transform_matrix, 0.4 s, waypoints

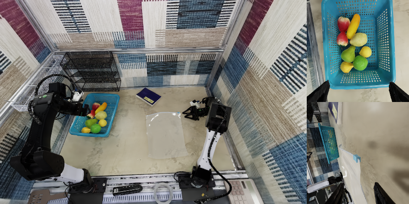R 414 -313 50, 16 88 -45, -10 -44 -89, 46. L 343 339 252, 40 -7 -91, -18 -98 0, 92. Camera -110 -75 883, 62 -1 -79, -4 -100 -2
right matrix: 0.983 -0.096 0.158 0.414 -0.184 -0.439 0.879 -0.313 -0.015 -0.893 -0.449 0.050; gripper: 0.046
left matrix: 0.898 -0.177 0.404 0.343 -0.160 -0.984 -0.074 0.339 0.411 0.002 -0.912 0.252; gripper: 0.092

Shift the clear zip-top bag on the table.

right matrix: 0.983 -0.098 0.156 0.417 -0.183 -0.440 0.879 -0.287 -0.018 -0.893 -0.450 0.037
left matrix: 0.898 -0.177 0.404 0.342 -0.160 -0.984 -0.074 0.339 0.410 0.002 -0.912 0.251
